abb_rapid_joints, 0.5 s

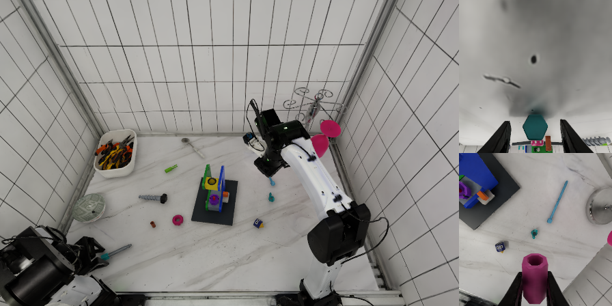R joints 20 101 108 -80 6 -23, 360 -191 244, 31 0 -95, 64 -74 21, 25. L joints 51 83 34 -51 25 -67, 151 379 21, 22 -39 -89, 87 49 0, 50. Camera -126 -65 893, 65 0 -76, 0 -100 -1
T_ROB_R: MoveAbsJ [19.7,101.2,107.8,-80.2,5.9,-22.8], vmax, fine, tool0;
T_ROB_R: g_MoveTo 24.6;
T_ROB_L: MoveAbsJ [51.5,83.4,34.0,-51.1,24.6,-66.7], vmax, fine, tool0;
T_ROB_L: g_MoveTo 49.8;

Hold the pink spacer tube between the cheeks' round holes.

T_ROB_R: MoveAbsJ [28.6,110.5,116.8,-77.3,7.5,-31.7], vmax, fine, tool0;
T_ROB_R: g_MoveTo 0.0;
